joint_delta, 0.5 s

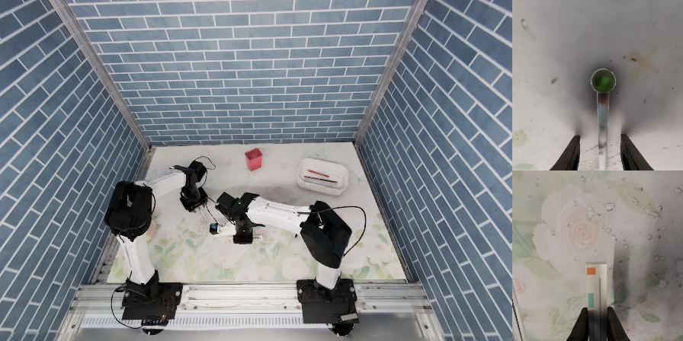R joints 57 101 73 -56 -7 -34, 171 -10 73, -4 15 -99, 100 1 -4, 16. L joints -18 115 78 -53 0 -53, 339 191 15, -1 0 -100, 57 -82 -1, 41. Camera -138 -86 882, 62 1 -79, -2 -100 -3

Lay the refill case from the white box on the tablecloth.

R521524463598507536495 L500500500500500500499
